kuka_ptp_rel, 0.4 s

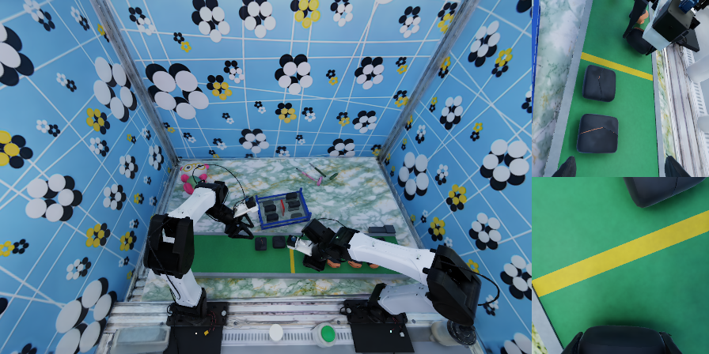R joints 49 78 43 -38 -4 -18, 170 -92 60, 13 27 -95, 92 -39 2, 52. L joints -9 100 70 -72 53 72, 246 125 141, -27 -76 -59, -89 -3 45, 65. Camera -112 64 893, 63 0 -77, -1 -100 -1

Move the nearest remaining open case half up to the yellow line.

R: PTP_REL {A1 0.13, A2 0.47, A3 -1.04, A4 1.59, A5 0.29, A6 0.25}
R: GRIP(40.6)
L: GRIP(65.8)
